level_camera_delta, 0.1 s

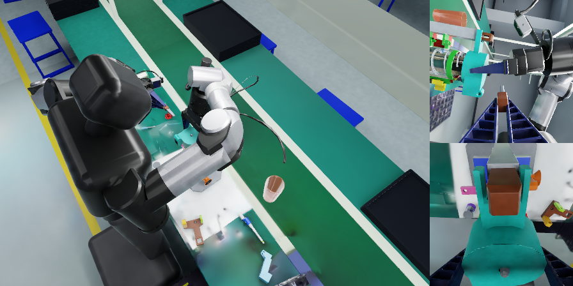R -89 921 607, -20 97 -16, 62 0 -79, 82. L -201 858 716, 84 7 -53, 16 -98 11, 12. Camera 1228, 0 84 53, 100 0 0

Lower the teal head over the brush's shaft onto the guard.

R500505500500500500484 L500500500500500500488
